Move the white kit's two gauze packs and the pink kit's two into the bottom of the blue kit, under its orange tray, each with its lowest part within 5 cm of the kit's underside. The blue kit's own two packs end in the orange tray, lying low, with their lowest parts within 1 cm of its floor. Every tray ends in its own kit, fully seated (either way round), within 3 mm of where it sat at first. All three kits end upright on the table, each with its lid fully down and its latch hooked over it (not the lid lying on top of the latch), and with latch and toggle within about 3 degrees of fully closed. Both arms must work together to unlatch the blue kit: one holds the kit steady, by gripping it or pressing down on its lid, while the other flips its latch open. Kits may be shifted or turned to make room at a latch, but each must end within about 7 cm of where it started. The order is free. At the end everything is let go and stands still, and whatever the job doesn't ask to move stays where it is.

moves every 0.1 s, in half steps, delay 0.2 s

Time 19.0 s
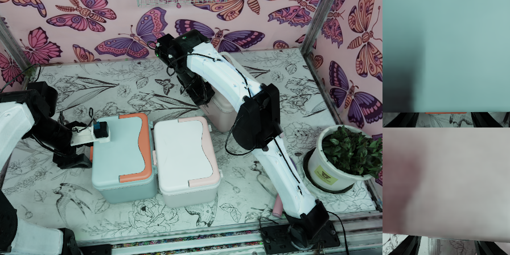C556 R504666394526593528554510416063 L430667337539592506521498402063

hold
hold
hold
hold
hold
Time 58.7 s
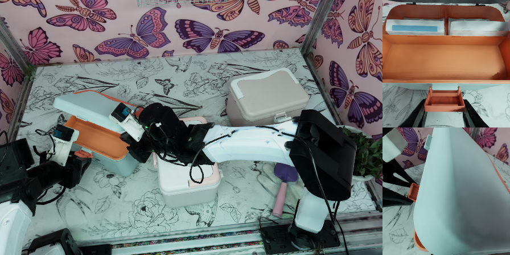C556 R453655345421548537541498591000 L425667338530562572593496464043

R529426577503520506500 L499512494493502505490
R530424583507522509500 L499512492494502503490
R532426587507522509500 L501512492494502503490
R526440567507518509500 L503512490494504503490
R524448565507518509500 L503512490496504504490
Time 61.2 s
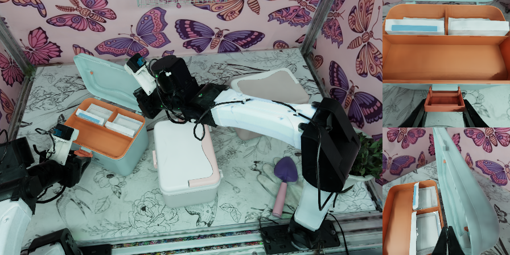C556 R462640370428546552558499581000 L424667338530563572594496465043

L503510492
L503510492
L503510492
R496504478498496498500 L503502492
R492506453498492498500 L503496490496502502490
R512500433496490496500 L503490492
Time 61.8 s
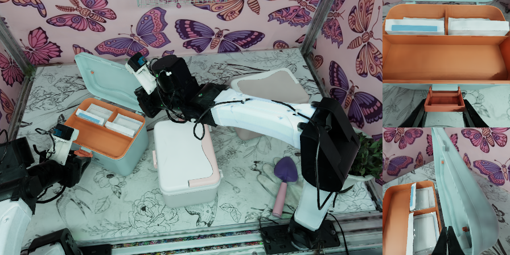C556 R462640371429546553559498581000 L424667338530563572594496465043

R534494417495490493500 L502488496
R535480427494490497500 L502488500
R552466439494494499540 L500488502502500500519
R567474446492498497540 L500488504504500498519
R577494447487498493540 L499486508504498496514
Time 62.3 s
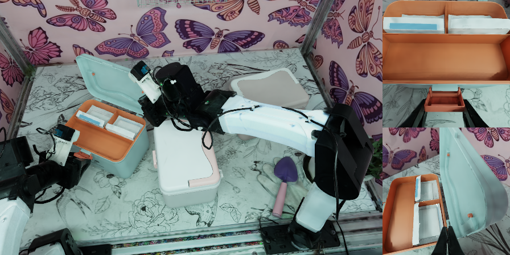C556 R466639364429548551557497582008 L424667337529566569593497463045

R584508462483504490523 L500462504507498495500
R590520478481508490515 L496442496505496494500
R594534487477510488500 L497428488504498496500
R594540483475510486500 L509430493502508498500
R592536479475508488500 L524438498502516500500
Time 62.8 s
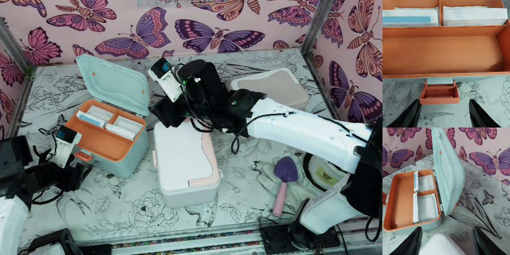C556 R480636361433551554562498579062 L425666334530570565592497461060

R589532474475506490500 L534444503502522500500
R591532471475506490500 L540456506500524500500
R591532469475506490500 L537466508498524502500
R590534464475506490500 L537470508498524502500
R590532464475506490500 L537472510500524504500
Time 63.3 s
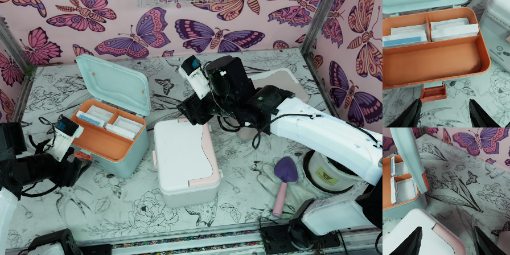C556 R498639364443560556570501571062 L429657333535573559586500448060

R590532464475506490500 L537472510500524504500
R586532464475504490500 L537474510500522504500
R586532462475504488500 L537474508500522502500
R586532460475502488500 L537478508498522502500
R582530460475502488500 L538478506498520502500
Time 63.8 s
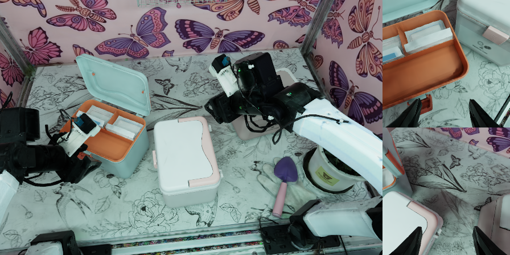C556 R516641365453568556579503561062 L437655332542578546573501431060

R582528460477502488500 L540478506500522502500
R582526462477504488500 L542478506500522504500
R578522463477502488500 L540480506498522502500
R578520465479504488500 L541480508498522502500
R575514467479504488500 L541480508498520502500
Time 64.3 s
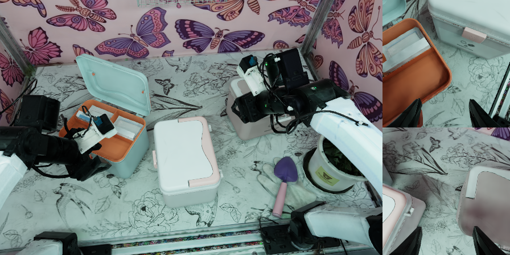C556 R535644365466577554586502551062 L445654331546583532557500418060

R569508470481504490500 L544480506500520502500
R569506472481504492500 L545480510500520502500
R563510474480504494500 L543484512498518502500
R553516475480502494500 L541484514498516502500
R537516473482500496500 L535486513498512500500
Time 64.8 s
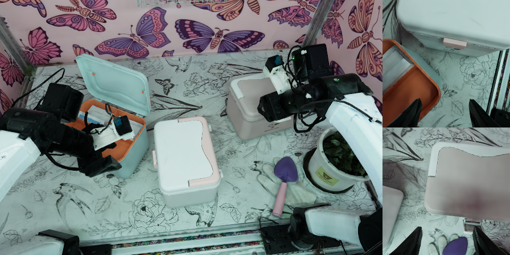C556 R553646365479583551591498540062 L453654330547586520539500408060

R527512474484498498500 L533486511500510498500
R520506476488498501500 L533486513500506498500
R514504479490498503500 L531488513500504496500
R506504478490498503500 L529486515500502496500
R502504480489498505500 L525486514501500494500
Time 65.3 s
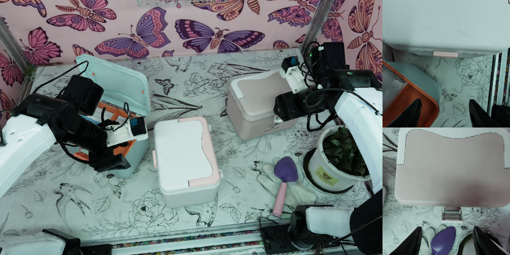C556 R564648365487587548594496534062 L459654331545589511527499404060

R502502480489498505500 L525486514501500494500
R504502480489498505500 L525486514501500494500
R502502480491498505500 L527486515499500494500
R496502480491496505500 L521486514501498494500
R490502477491494505500 L515486511501496494500
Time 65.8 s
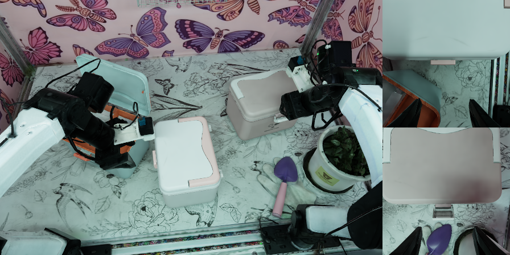C556 R568648366489588546595496531062 L462654331544589507521498402060

R484502478491492505500 L511486509501494494500
R484502478491494505500 L511486509501492492500
R484502478493494505500 L511486511501492492500
R484502478493494505500 L511486511501492492500
R486500481493494505500 L511486511501492492500
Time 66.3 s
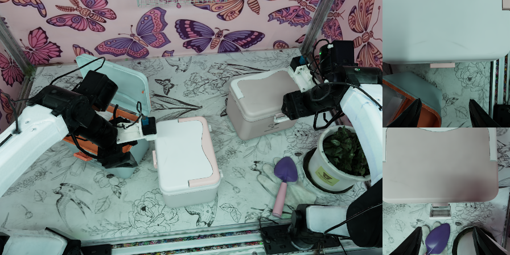C556 R569648365490588546595496530062 L463654331544590506519497402060

R487498487495494506500 L509490509501494494500
R491496491 L509494507501496494500
R494496495 L508496503
L506498501
L504498500
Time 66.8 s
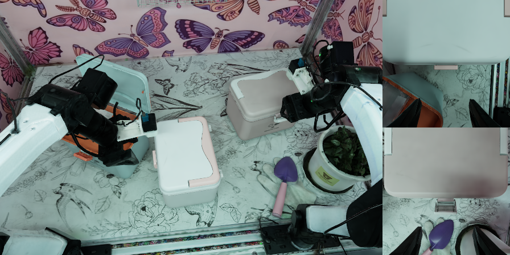C556 R568649363486590542595499532062 L464653333545589508522498402060

hold
hold
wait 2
R502512502488504495494 L513522509501498508500
R504524500477506490494 L526544519503496514500
R501532514469506487500 L530560519502496516500
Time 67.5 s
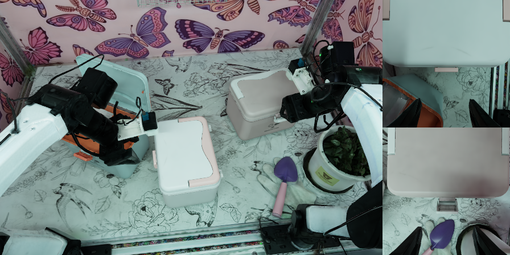C556 R567648363486590542594500533061 L465652333547588508522497403060

R500542522463506484500 L524568518502494516500
R499546528469506487500 L511562511501492512500
R500544526477506488500 L505552509501492510500
R500540522483506490500 L499542506501494508500
R501530514489506491500 L495532506501494508500
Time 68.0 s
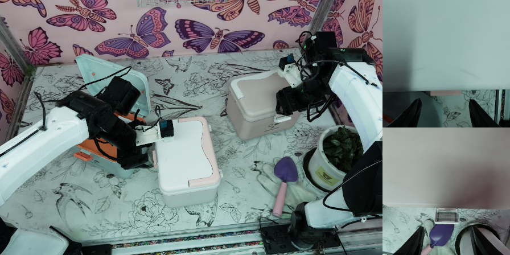C556 R566652368490595528594500534057 L472661334542590507521498402060

R503528506491506493500 L494526503499496508500
R504530498491504493500 L494522501499496508500
R504532496490504495500 L494522499499498508500
R505538494490504495500 L494520499499498508500
R503542492488504495500 L494520499499498508500
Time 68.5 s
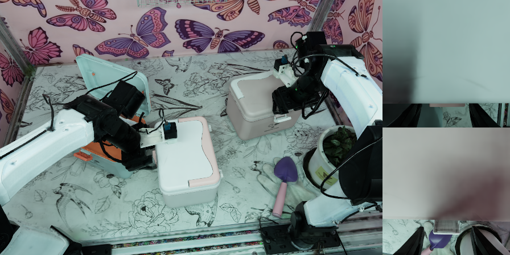C556 R565656370492597524594500534057 L473664335542591507522498403060

R503546490488504495500 L496522498499498508500
R503542492488504495500 L498520498499500508500
R503538492490504495500 L496518500499498506500
R505532494490504495500 L496516500
R505528494492504495500 L496516500
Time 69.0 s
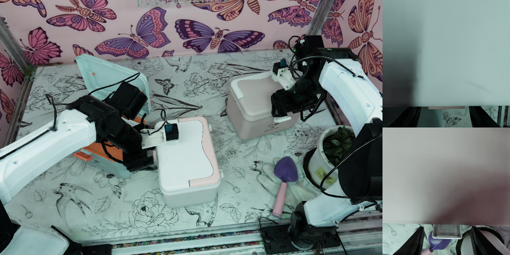C556 R565659370492597522594500534057 L474665334540591507522498402060

R505526494492504495500 L494514499
R505526492492504495500 L494514499
R505526492490504495500 L496512502
R503522492492504495500 L494510501
R502514496494502497500 L494506501
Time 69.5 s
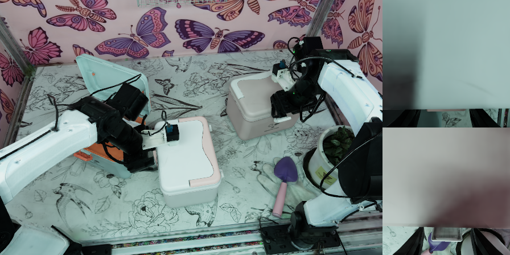C556 R565660370493597522594500533057 L474666334540591507522498403060

R500506498 L496504500
R500500500 L496500500
hold
hold
hold
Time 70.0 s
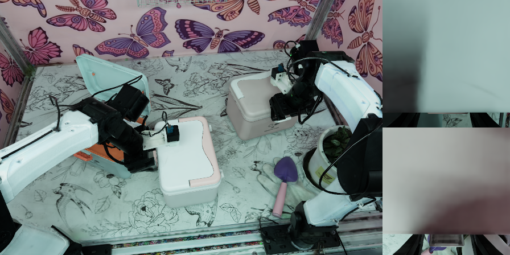C556 R565662369494598519595499532057 L474667335539592508523498403060

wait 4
R497496506504500500490 L498500498500502500470
R497494514508500503490 L498500498500502500470
R496494516508500503495 L503498494500484500484
R496494518508500503500 L505496490500466500488
R497494514508500503500 L508496481500452500488
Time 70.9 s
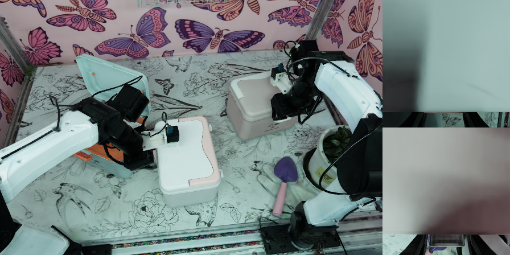C556 R565662369494598519595499532047 L473667334538592507523498403043

R497496512506500503500 L508496475500442500488
R497496510 L509496471500436500490
R497496510 L511496473500432498490
R497496510506500503485 L512496475502428498490
R497496510504500502485 L512496477502428496490
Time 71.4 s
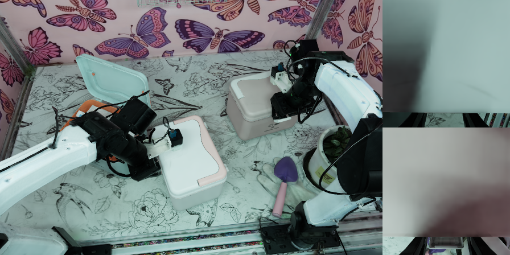C556 R565662370494598520595499532047 L476667329534593516545499411043

R500504504504500502492 L513500467500438500490
R500510498 L510504457496450504490
R500510498 L497504464487466515490
R500508498 L482504474478476524490
L477500484469484533490
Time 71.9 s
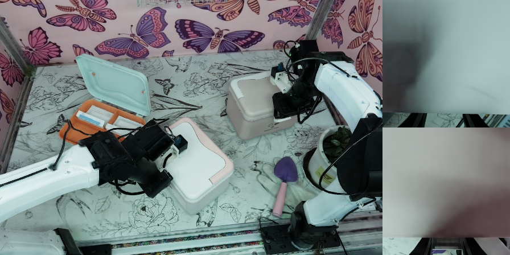C556 R565663370494598521595499532033 L481667321526593525569500428043

L474498481462488539490
R502502498504500502494 L474492479460490542490
R502502498504500502494 L472486479458492542490
R500502498502500500495 L494478499467492533490
L516474522478492522490
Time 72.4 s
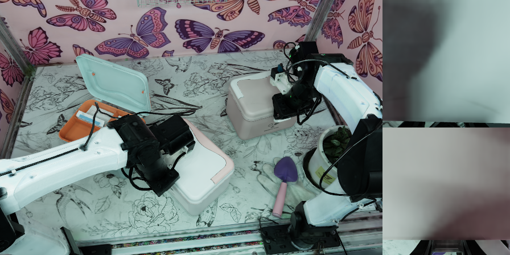C556 R565663370494597522595499532031 L480667319505600508572502431043

L520478526498492502490
L514482519514494483490
R500500498500500500507 L501482508527494470490
L499478506536496463490
L499478506540496460490
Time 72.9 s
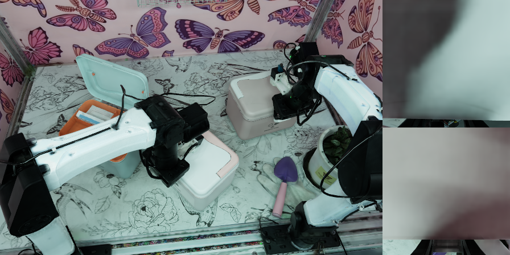C556 R565663370494597523595499532031 L483666322497600500574502432043

L505480509542494458490
L511482513542494456490
L515482513542494456490
L517484516542494456490
L517484516545494454490
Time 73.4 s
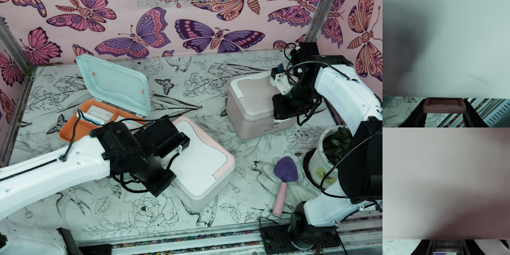C556 R565663370494597523595499532031 L480665320519596522574500433043

L515484515545494454490
L515484515545494454490
L513484515544494456490
L513482515544494456490
L513478515544496456490
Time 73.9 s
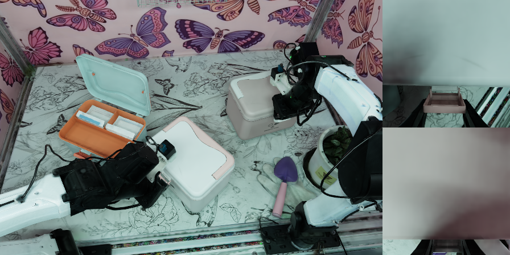C556 R565663370494597523595499532031 L480665319542580544574498433043

L513474515545496454490
L503494508538498463490
L494514499533498471490
L496512500522498482490
L496508500511498491490
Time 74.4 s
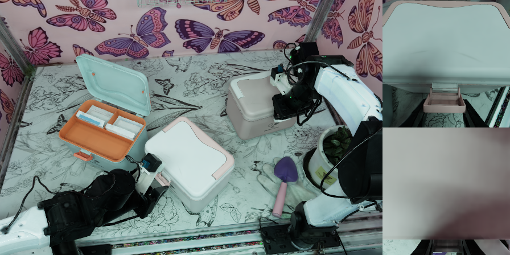C556 R565663370494597523595499532031 L480666319558554560574496433043

L498504502504498498518
L498504502502498500519
L498502502502498500514
L500494502
L502492504
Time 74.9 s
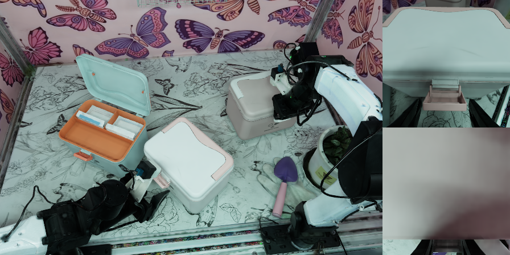C556 R565663370494597523595499532031 L479668318561548563574496432060

L502492504
L485486489493500507500
L471478471484502521500
L471460471473502530500
L478442478467502531500
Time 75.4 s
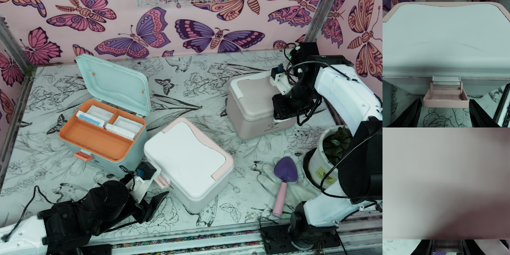C556 R565663370494597523595499532031 L478669318559551563574498433060

L479458484460500538500
L476482480453500546500
L472492477451500548500
L470486475451500546500
L478484480461500532500
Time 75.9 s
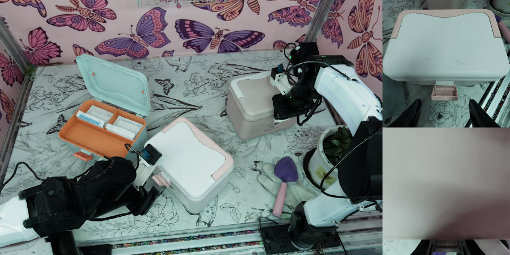C556 R565663370494597523595499532031 L478656316549570553574500432060

L481484484472500521500
L485488487479498514500
L491488491483498510500
L496484498487498507500
L498484500488498503500
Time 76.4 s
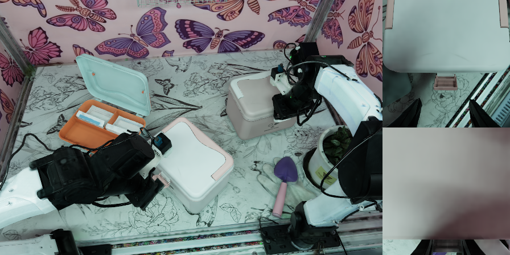C556 R565663370494597523595499532031 L477653316535585540574501432060

L500482500490498503500
L502482500490498503500
L500486498492498501500
L498490498492498501500
L494494495492498501500
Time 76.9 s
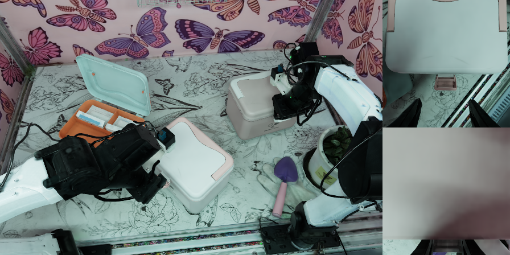C556 R565663370494597523595499532031 L478650317532587537574501433060

L496492496494498499500
L496492498494498499500
L496492498
L496494498
L498498498
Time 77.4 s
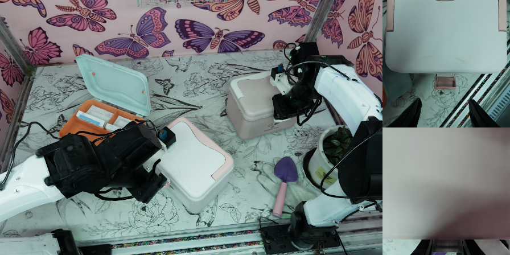C556 R565663370494597523595499532031 L478650317532588536574501433060

hold
hold
hold
hold
hold
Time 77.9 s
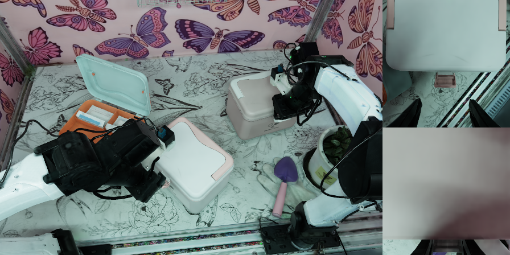C556 R565663370494597523595499532031 L477650316531589534575499434060

R501492494490500497500 L522492522509500493460
R503484488478500494500 L544486542515500485460
R504476482471500491500 L565478560522502478460
R503482486474500494500 L557476554520502480479
R501474490473500491500 L561476560522502480493
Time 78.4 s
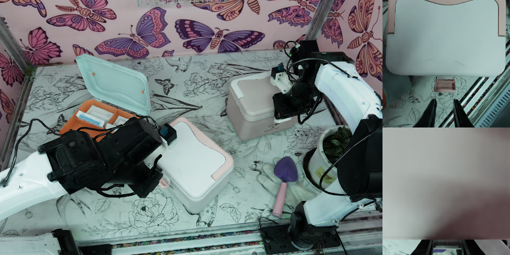C556 R565662370494598519595499532031 L480650319533587536575499434015

R496462498471500491500 L566476567524502480500
R496456504471500491500 L568480569524502480500
R491452509484502496500 L571478573526502480500
R490446519500502500500 L573474577526502478500
R487444527510502503500 L571472577528502479500
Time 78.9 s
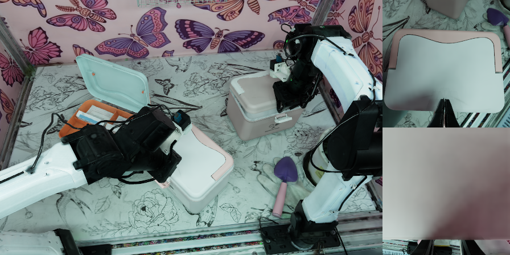C556 R565655371499600503594500533031 L490649329540581543576497435000

R484436537520502506500 L571472579528502479500
R484438541523502508500 L573472579528502479500
R484444543525502508500 L571470575528502479500
R483444547527500509500 L573470577528502477500
R483442553527500509500 L573470577528502477500
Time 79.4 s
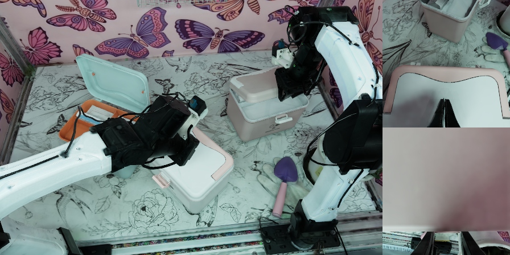C556 R564645374498600508594500533031 L501649342547572551576497435000

R483444555529500509500 L569468575528500477500
R486458545524500506500 L571468575528502477500
R489476535516502504500 L571468575528502477500
R489482531514502503500 L567468575528502477500
R489484531514502503500 L565472573528502477500
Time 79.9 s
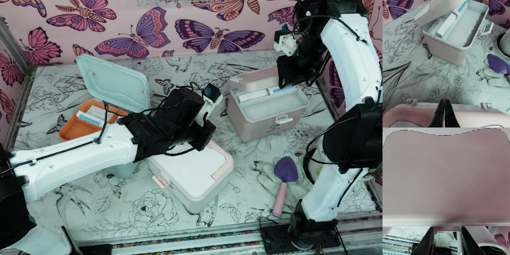C556 R563638378495598517594499533031 L513649354553562558576496435000

R491486529514502503500 L562476564526502478500
R491486529514502503500 L557474560524502480500
R491486529512500503500 L550474549522502482500
R491488527512500503500 L540476542519502486500
R494492522510500503500 L533482533515502489500
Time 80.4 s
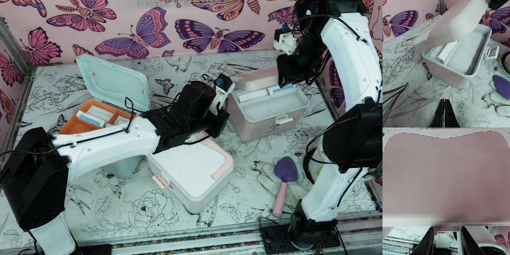C556 R563637378495598518595499532031 L522650366557551564576496436000

R497498514506500503500 L527486529513504491500
R497500508 L524490522513504493500
R500500504 L520492520511502493500
L522494518511502493500
L522494520511502493500
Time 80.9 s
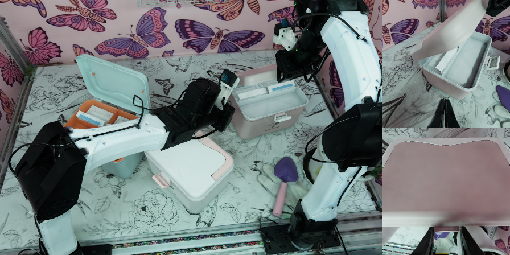C556 R562635381494597523595499532031 L526650371559546566576495436000

L520492518511502495500
L517490516511502495500
L513486511509502495500
L509484509509502495500
L509486507509502495500
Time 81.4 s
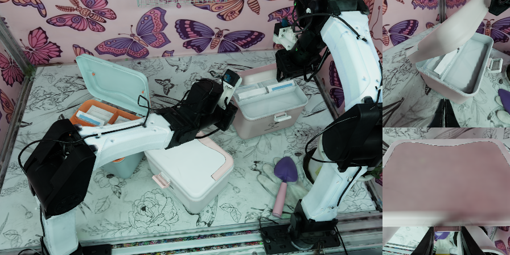C556 R562635382493597523595499532031 L529652373559545567576495436000

L509488507508502497500
L509488507508502497500
L508492505506502497500
L506494503
L504496500
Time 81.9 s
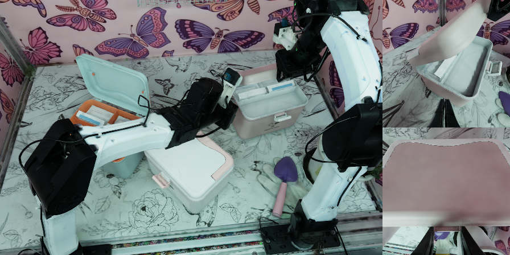C556 R562635382493597523595499532031 L529651374560543568576496435000

hold
hold
L500504498
L500506498
L500504498
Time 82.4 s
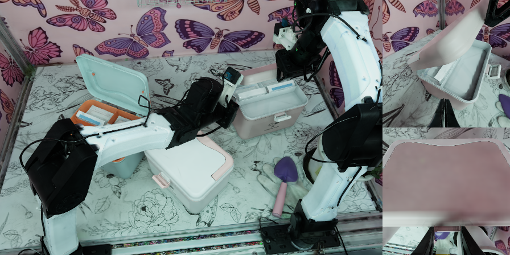C556 R562635382493597523595499532031 L530650374561541568576496435000

L500504498
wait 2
L511512513
L524520526
L533524535
L529520535
L521510530500500500500
L510498521
L508496517
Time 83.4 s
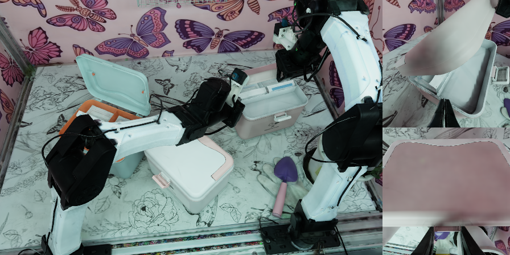C556 R562635382493597523595499532031 L535655379561542567575496435000

L507502515
L508506517
L506512517
L504512516
L505510515
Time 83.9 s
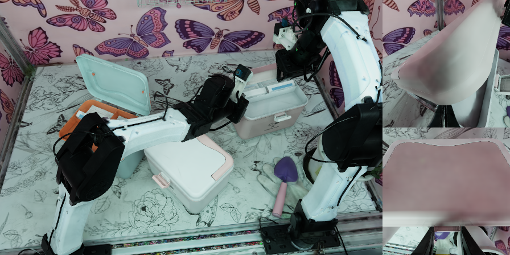C556 R562635382493597523595499532031 L538655382562540568575495434000

L503508512
L499506508
L497506506
L496504504
L496504504
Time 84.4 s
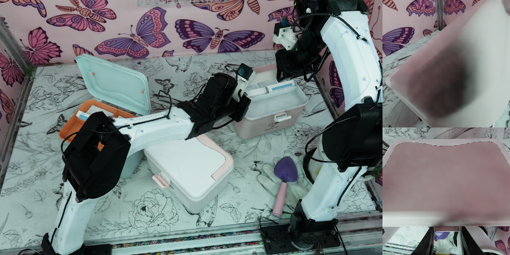C556 R562635382493597523595499532031 L540656384562540568575495434000

L496504504
L496504504
L496504504
L496504502
L498504500
